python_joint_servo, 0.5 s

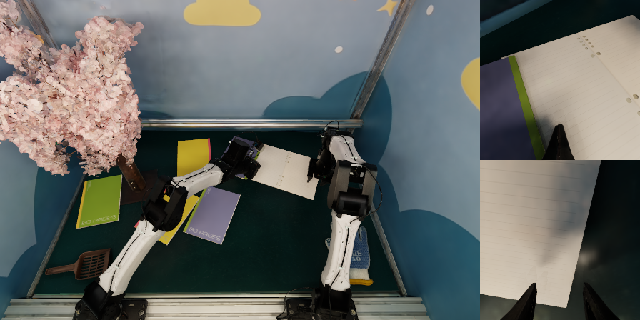R joints -10 137 115 -69 -5 8, 456 -370 33, 1 10 -99, -30 -95 -10, 49. L joints -37 157 129 -9 9 5, 543 -140 29, 54 -59 -60, -74 -68 1, 0. Camera -130 -63 885, 63 -1 -78, 0 -100 1
right.servo_j([-0.173, 2.398, 2.008, -1.205, -0.094, 0.131])
right.gripper.move(0.049)
left.servo_j([-0.641, 2.744, 2.257, -0.154, 0.150, 0.095])
left.gripper.move(0.000)

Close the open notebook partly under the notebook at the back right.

right.servo_j([-0.170, 2.420, 1.944, -1.120, -0.096, 0.135])
left.servo_j([-0.652, 2.790, 2.230, -0.132, 0.149, 0.080])
